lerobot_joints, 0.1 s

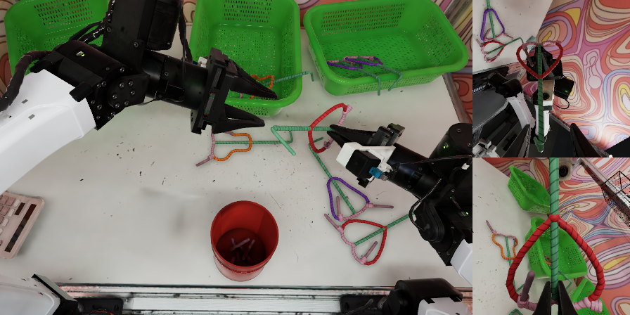R joints 3 51 23 13 -46 -60, 277 -174 211, 64 75 -16, 57 -33 75, 7. L joints -34 90 82 -29 56 -90, 260 -35 303, -8 -94 -33, 51 -33 80, 38. Camera -16 15 690, 45 -3 -89, -1 -100 3
{"right_j1.pos": 2.6, "right_j2.pos": 51.1, "right_j3.pos": 22.8, "right_j4.pos": 13.3, "right_j5.pos": -46.2, "right_j6.pos": -60.5, "right_grip.pos": 7, "left_j1.pos": -33.7, "left_j2.pos": 89.7, "left_j3.pos": 81.5, "left_j4.pos": -29.1, "left_j5.pos": 56.4, "left_j6.pos": -90.0, "left_grip.pos": 42}

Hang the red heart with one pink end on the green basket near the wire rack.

{"right_j1.pos": 2.4, "right_j2.pos": 50.7, "right_j3.pos": 22.6, "right_j4.pos": 15.5, "right_j5.pos": -46.6, "right_j6.pos": -60.0, "right_grip.pos": 4, "left_j1.pos": -35.5, "left_j2.pos": 91.0, "left_j3.pos": 80.3, "left_j4.pos": -27.6, "left_j5.pos": 57.7, "left_j6.pos": -92.4, "left_grip.pos": 42}
